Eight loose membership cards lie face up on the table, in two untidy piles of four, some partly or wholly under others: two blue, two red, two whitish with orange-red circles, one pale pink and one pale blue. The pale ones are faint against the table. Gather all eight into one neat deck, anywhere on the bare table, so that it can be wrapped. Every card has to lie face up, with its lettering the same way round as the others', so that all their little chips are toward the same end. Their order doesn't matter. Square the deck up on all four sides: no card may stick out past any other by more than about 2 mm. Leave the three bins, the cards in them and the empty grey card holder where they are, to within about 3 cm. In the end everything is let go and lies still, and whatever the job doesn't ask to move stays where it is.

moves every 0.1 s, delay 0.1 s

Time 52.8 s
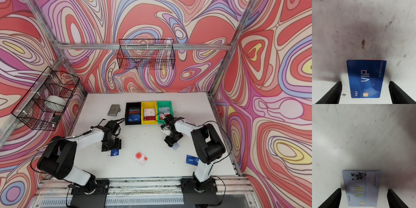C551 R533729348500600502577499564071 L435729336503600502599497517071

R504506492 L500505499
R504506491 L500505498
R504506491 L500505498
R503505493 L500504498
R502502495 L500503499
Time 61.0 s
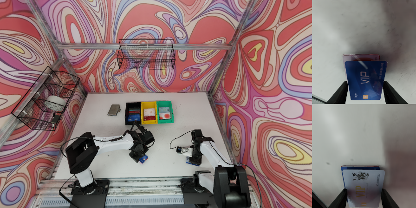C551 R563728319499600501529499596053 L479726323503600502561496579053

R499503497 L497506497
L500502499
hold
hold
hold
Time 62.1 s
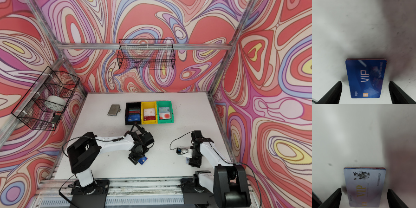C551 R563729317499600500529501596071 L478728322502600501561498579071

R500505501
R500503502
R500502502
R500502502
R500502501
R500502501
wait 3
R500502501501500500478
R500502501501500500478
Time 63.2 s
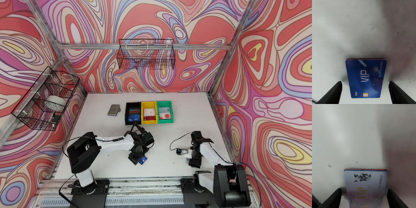C551 R563730317500600500529500596067 L478728322502600501561498579071

R500501500501500500487
hold
R500501498
R500502498
R500502498500500500506
R500502498
R500502498
R500502498
R500501498
R500502498
R500494498 L499492500
R500486498 L500484500
R500474499 L499472500
R500463500 L501460501
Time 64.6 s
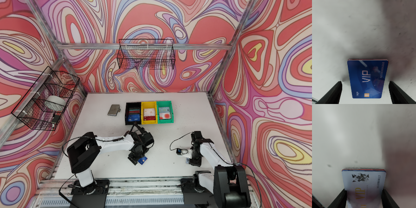C551 R563729317499600500529500596053 L478728322500600501561499579071

R489466503500503500500 L494461504501506498500
R478475500499506500500 L483467505502513498500
R466486496497508500500 L468478505501516499500
R462489497497511500500 L458485507500517500500
R459488502499513500500 L454489507500517501500
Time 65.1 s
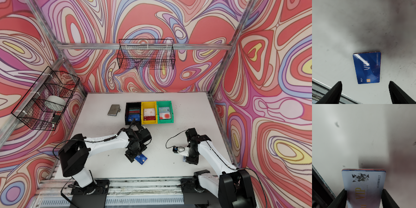C551 R556721317500600500528500596053 L474719323503600502568497573071

R457488506501515501500 L456490507500518501500
R456489507502515501500 L458491507501519500500
R455490508502515502500 L458491507501519500500
R453490509503515502500 L457492507501519500500
R451490510503515503500 L458492507501520500500
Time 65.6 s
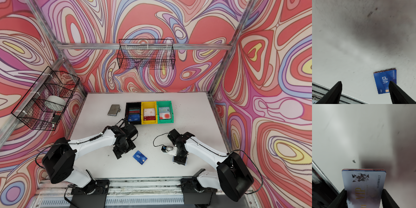C551 R539720317502600497535502594053 L457717326502600501579498561071

R450490510503514503500 L458493506501520500500
R450491510503514503500 L458494506501520500500
R449491509502513503500 L458495506501520500500
R449491508502512503500 L459495506501521500500
R449491507502512504500 L459495506501521500500
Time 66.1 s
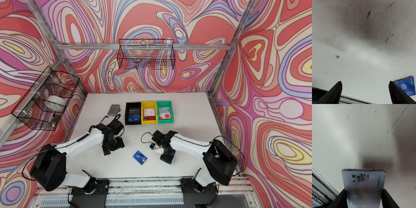C551 R521720318503600498545500589053 L440716329502600500589498546071

R449492506502511504500 L459495506501522500500
R449492506502511503500 L459495505501522500500
R450492506501511503500 L461495505501521500500
R454492505501510503500 L466496504501520500500
R463492503500509503500 L471496504501518500500
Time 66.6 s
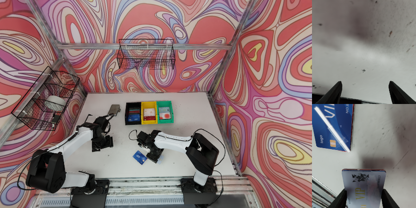C551 R502720320502600500553499585053 L424716332502600499596498530071

R470492501500507502500 L476496503501516500500
R476492501500506501500 L480496503502514500500
R479492501500505501500 L484496503502513500500
R482493501500505501500 L486496504502512500500
R485493501500505501500 L488496504502511500500
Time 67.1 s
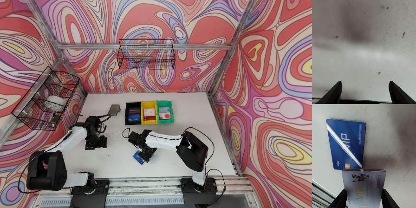C551 R492720321501600501559499581053 L416716333502600499599498515071

R486493500500504501500 L489496504502509500500
R486492500500504502500 L490496505502509500500
R485492501500504502500 L490496505502508500500
R485492501500503502500 L490496506502507500500
R488493501 L492496506502505500500
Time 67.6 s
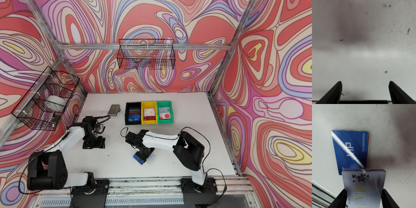C551 R489720321501600501562499578053 L412716333503600498600498506071

R491493500 L495495506502504500500
R494493500 L497495506503503500500
R494493500 L497494507503502500500
R494493500 L497494507503501500500
R494493500 L497494507
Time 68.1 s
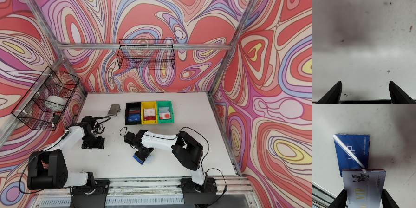C551 R488720321501600500563499577053 L412716333502600498600498502071

R494493500 L498494507
R496495500 L499495506
R498498500 L499497503
L499498501
hold
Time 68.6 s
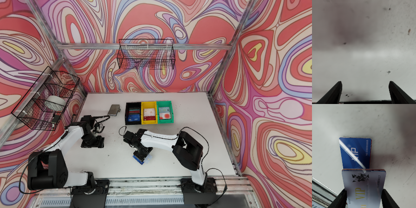C551 R486718321500600500563500577053 L411715334502600499600498501071

hold
L501498501
hold
hold
hold
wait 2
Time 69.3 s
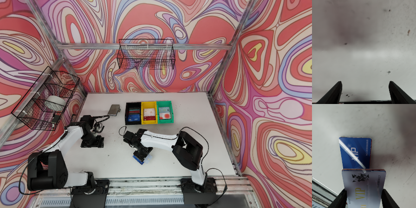C551 R486718321500600500564500577053 L411715334502600500600498501071

hold
R493505502
R485510503500501500500
R481514504
R482514504
R487509503
R489507503501502501500
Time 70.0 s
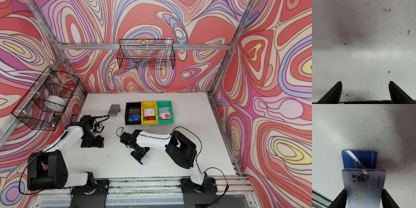C551 R481723322501600500564499577053 L411715334502600500600498501071

R490506503
R491508502
R493507502
R496507502
R496507502
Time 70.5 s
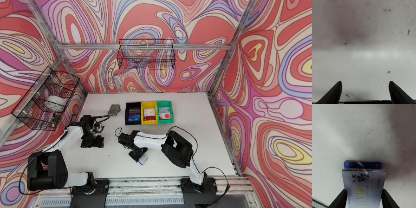C551 R478726323501600500565499576053 L411715334502600500600498502071

R497506501
R499507501
R500508500
R501507500
R503507499
